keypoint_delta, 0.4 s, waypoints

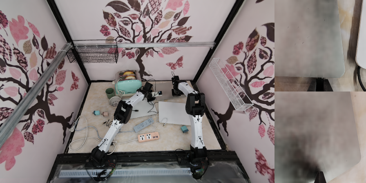R 393 848 664, 37 90 25, 93 -34 -14, 0. L 161 859 641, 59 74 32, 10 32 -94, 10. Camera 877, 0 77 64, 100 1 0

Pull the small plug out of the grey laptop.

R499498500493501503494502504 L471457500494504502495508493
